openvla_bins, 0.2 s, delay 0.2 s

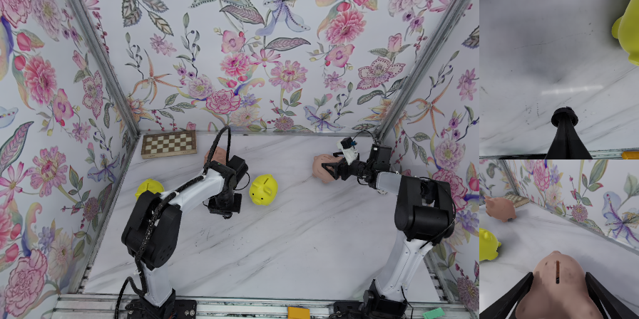R 352 4 1009, -62 -26 74, 74 -51 45, 74. L -43 185 899, 4 60 80, 99 8 -11, 1. Camera 884, -1 -64 -77

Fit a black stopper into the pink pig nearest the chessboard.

124 136 117 102 122 142 94 142 129 111 153 142 129 0
